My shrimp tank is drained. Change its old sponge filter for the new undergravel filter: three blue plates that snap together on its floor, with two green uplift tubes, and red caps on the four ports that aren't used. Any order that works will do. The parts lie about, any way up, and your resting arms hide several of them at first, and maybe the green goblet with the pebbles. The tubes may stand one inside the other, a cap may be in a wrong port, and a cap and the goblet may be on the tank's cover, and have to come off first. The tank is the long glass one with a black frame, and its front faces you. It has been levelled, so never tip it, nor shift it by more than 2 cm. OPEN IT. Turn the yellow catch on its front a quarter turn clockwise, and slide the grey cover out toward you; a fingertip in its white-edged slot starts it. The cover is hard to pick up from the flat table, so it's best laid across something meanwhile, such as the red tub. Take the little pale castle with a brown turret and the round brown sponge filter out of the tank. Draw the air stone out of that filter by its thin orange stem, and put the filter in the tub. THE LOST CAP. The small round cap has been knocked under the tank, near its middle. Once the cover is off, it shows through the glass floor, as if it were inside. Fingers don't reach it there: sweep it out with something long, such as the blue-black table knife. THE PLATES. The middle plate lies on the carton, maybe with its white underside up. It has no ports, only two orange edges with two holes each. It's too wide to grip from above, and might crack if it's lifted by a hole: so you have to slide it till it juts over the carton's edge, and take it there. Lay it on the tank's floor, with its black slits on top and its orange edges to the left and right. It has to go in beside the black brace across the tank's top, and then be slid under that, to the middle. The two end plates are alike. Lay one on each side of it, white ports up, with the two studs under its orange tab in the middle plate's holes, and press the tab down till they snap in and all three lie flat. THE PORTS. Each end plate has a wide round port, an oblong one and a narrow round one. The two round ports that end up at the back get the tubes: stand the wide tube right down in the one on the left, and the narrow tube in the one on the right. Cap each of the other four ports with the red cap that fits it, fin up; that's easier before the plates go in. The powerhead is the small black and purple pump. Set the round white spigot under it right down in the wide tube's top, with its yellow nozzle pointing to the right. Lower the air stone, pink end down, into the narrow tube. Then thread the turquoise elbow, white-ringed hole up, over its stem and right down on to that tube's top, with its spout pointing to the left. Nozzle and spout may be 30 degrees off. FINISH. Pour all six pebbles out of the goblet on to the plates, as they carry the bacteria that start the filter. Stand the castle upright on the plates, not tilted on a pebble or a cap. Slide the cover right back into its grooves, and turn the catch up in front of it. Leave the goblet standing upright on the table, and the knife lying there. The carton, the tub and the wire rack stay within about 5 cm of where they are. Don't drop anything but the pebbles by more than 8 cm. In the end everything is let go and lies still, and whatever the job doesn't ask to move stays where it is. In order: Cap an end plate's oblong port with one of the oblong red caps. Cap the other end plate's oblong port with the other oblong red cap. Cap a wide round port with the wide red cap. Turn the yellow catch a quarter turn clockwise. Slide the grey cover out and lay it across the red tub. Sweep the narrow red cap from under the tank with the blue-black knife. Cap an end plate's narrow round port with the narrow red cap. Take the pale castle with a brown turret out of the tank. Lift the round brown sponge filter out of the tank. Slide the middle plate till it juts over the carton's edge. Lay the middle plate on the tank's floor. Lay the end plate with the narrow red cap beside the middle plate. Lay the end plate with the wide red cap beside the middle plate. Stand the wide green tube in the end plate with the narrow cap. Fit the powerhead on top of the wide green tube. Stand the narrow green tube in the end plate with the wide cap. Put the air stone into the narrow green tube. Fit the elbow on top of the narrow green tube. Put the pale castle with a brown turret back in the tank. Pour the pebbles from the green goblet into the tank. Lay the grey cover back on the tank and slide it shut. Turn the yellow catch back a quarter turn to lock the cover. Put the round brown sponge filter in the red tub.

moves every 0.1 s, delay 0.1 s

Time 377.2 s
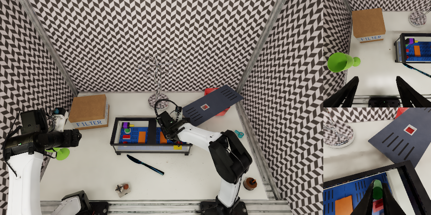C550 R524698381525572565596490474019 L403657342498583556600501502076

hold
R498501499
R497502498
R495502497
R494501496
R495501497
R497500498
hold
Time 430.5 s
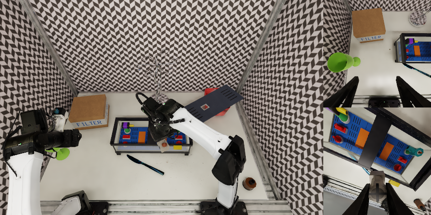C550 R501675353493598517592500538034 L403657342498583556600501502076

R530496531510533504500
R520502525510524504500
R511511519509516504500
R507519515509510503500
R506531512506507500500
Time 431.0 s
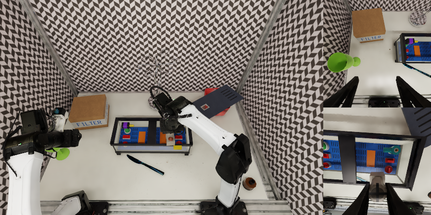C550 R510678361496597524600503506034 L403657342498583556600501502076

R506540507502505498500
R506532501499504497500
R507522496497503497500
R507515492496502496500
R507513491495502496500
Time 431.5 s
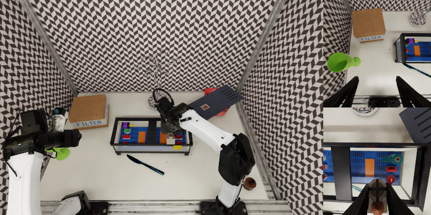C550 R510685367495595532600505502034 L403657342498583556600501502076

R507512491495502496500
R507512491495502496500
R507511490495502497500
R507511490495502497500
R504505498498501498500
R501497506501500500500
R502495513504500500500
R503494517506501499500
R502493517507501500500
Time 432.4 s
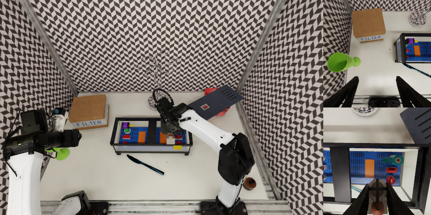C550 R510686367495595532600504503034 L403657342498583556600501502076

R501492516512502500500
R501491515518503500500
R502491513523504500500
R502484513527504501500
R497475514530504503500
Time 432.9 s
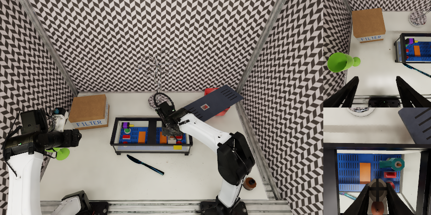C550 R513693369499592538600501502034 L403657342498583556600501502076

R496473515530504504500
R497474516530505504500
R498475517530506504500
R498474516528506504500
R497473514525505505500
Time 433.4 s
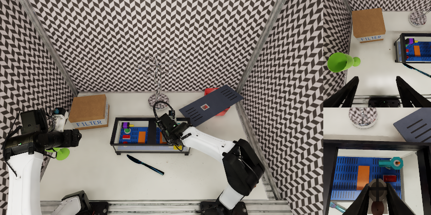C550 R513695368500582558600498503034 L403657342498583556600501502076

R498473513523504505500
R499474512519504505500
R499474512516504504500
R498474513513504504500
R499474512512504504500
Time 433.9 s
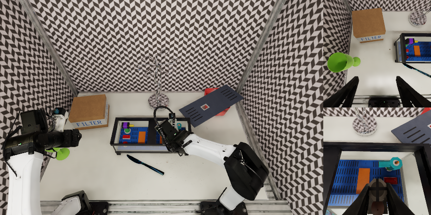C550 R513695369499574567600499502034 L403657342498583556600501502076

R499476510510503503500
R499477509510503503500
R499479507508503503500
R499483505506502502500
R499489503504501502500
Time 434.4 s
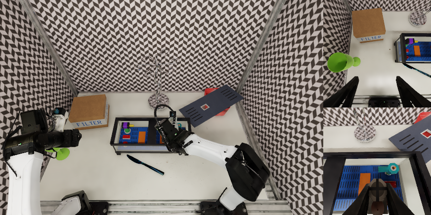C550 R513690371500569573600501499034 L403657342498583556600501502076

R499495502
R498498501
hold
hold
hold
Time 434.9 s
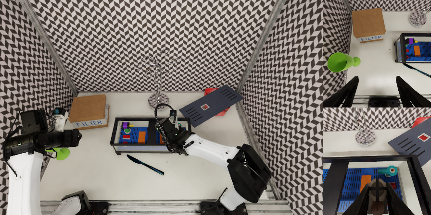C550 R513688372500567575600502499034 L403657342498583556600501502076

R499503500
R498506500
R498507500
R499511500
R500515499
R501518498
R501520498
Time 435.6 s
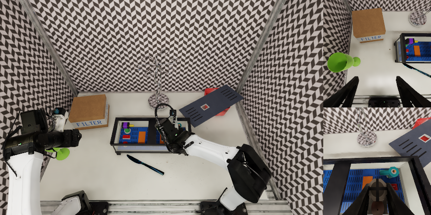C550 R512688372498565576600504499034 L403657342498583556600501502076

R501521498498500498500
R501520498498500498500
R501522498497500498500
R501523498497500498500
R501522499497500498500
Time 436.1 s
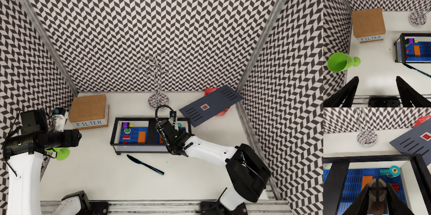C550 R512690372498565576600505499034 L403657342498583556600501502076

R502523498497500497500
R502523497497500497500
R503522497497500497500
R503520497496500497500
R503517498497500497500
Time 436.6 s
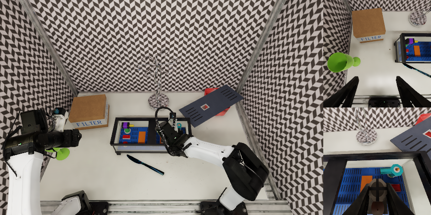C550 R512693372498565576600504499034 L403657342498583556600501502076

R503516498497500497500
R503516498497500497500
R503516498497500497500
R503514497497500498500
R503513497497500498500
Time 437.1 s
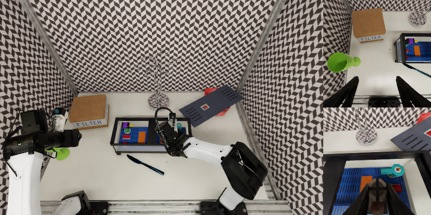C550 R511694372498564576600504499034 L403657342498583556600501502076

R503512496496500497500
R500500500500500500500
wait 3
R501499499
R502498498
R504499498
R506500497
R506500497
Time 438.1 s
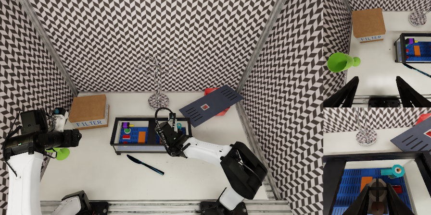C550 R511694373498564577600505499034 L403657342498583556600501502076

R505500497
R504500497
R504500497
R504500497
R504500497
R504500497
R503500497
R503500498
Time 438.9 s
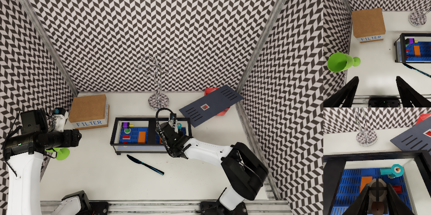C550 R512694372497563578600506499034 L403657342498583556600501502076

R502500499
hold
hold
R499497502
R499497502
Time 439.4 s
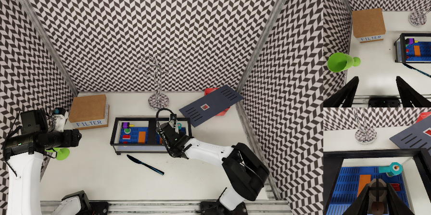C550 R513695371498565576600504499034 L403657342498583556600501502076

R499498502
R499499502
R499499502501501501509
R499499502
R499499502
R499499502
R499499502
R499499502501501501514
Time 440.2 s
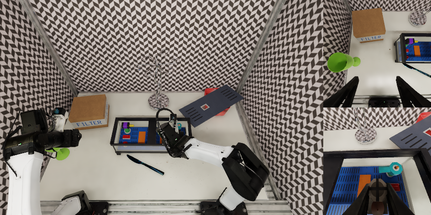C550 R513695371498565576600504500034 L403657342498583556600501502076

R499499502501501501512
R499499502501500501506
R498498502
R498499501
R498499501
R498499501
R498499501
